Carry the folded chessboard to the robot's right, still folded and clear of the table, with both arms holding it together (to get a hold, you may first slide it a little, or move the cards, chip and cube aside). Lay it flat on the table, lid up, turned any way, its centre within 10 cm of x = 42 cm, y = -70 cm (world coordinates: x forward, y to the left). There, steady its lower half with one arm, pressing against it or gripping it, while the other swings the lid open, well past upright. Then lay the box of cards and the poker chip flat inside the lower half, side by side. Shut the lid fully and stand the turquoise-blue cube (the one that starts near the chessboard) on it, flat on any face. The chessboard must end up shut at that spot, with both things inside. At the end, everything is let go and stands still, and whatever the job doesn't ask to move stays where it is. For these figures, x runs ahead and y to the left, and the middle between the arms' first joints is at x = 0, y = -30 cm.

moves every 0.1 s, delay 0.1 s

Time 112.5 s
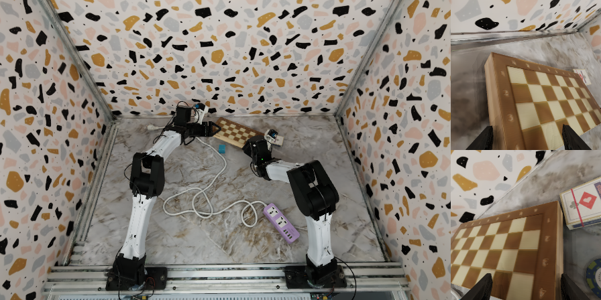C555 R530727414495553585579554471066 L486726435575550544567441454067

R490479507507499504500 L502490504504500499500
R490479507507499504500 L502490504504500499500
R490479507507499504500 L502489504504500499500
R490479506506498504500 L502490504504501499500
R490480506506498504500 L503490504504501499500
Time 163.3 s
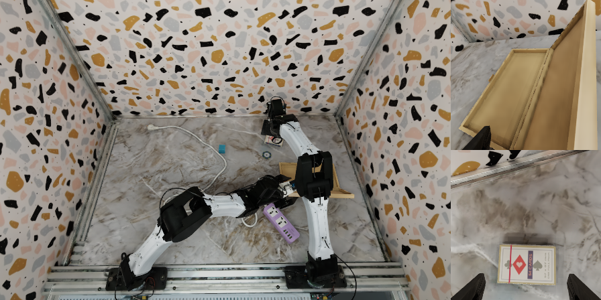C555 R555723428515584552596500472086 L564721357583537541533526409072

R500522503501502500508
R500523506
R500519508
R500516509503501500500
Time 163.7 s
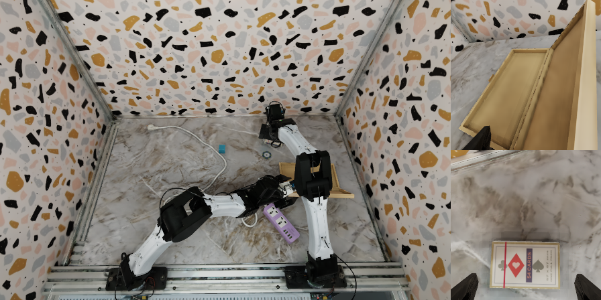C555 R555731427516585550596499471094 L564721357583537541533526409072

R500513509503501500500
R500511507
R500510506
R501510505
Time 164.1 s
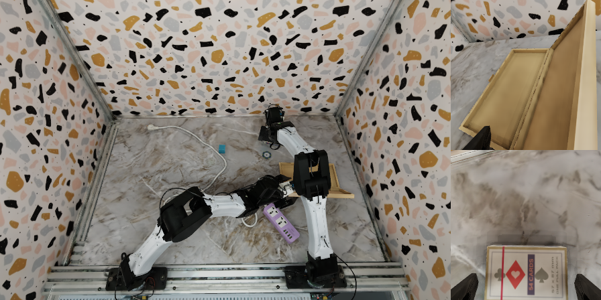C555 R555735428516585550595500470094 L564721357583537541533526409072

R501510505
R500511505
R500508505
R500505505
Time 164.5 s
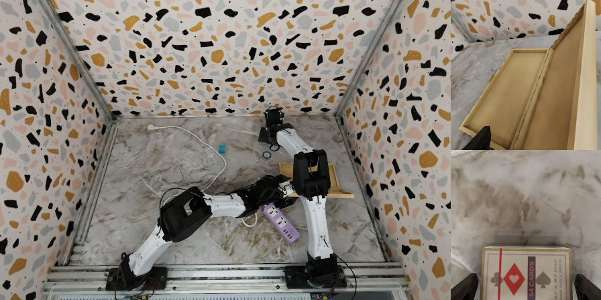C555 R555737428516585551595500470094 L564721357583537541533526409072

R501503504
R501502504
R500502503
R501502502
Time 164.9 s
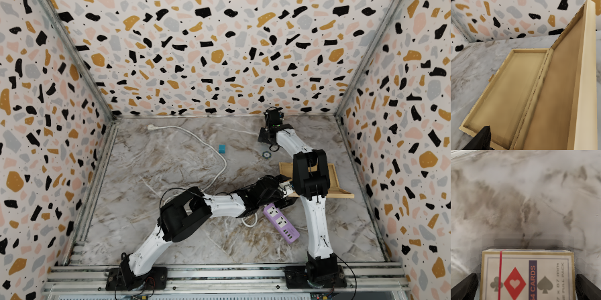C555 R555738429516584552595500470094 L564721357583537541533526409072

hold
hold
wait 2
R500499500500500500495
R500499500500500500495
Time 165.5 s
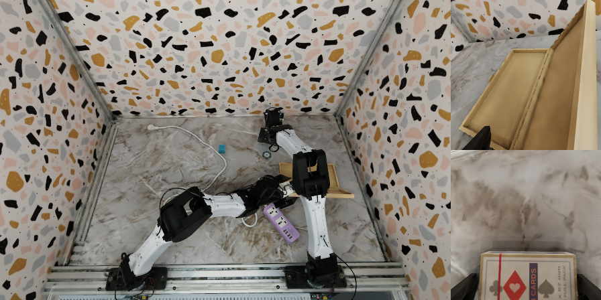C555 R555738429516584552595500470093 L564721357583537541533526409072

R500499500500500500490
R500499500500500500490
R500499500500500500490
R500499500500500500490
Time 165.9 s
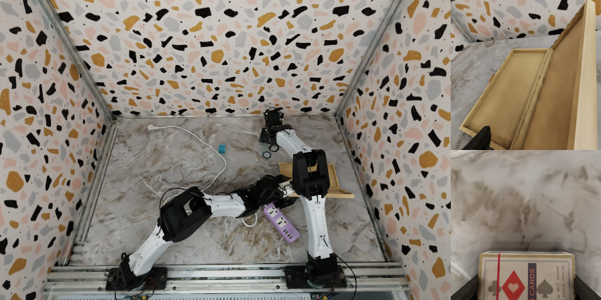C555 R555738429516584552595500470081 L564721357583537541533526409072

R500500500500500500490
R500500500500500500490
R500500500500500500490
R500500500500500500495
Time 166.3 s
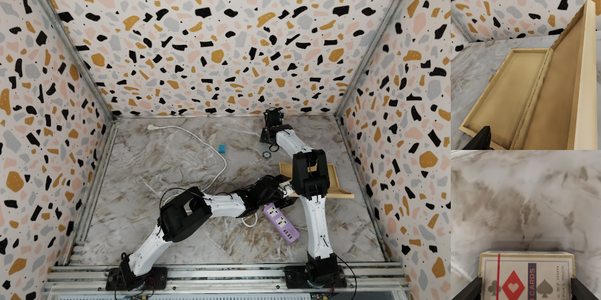C555 R555738429516584552595500470077 L564721357583537541533526409072

R500500500500500500495
R500480499500500500495
R501460499500500500505
R512449487500498500500
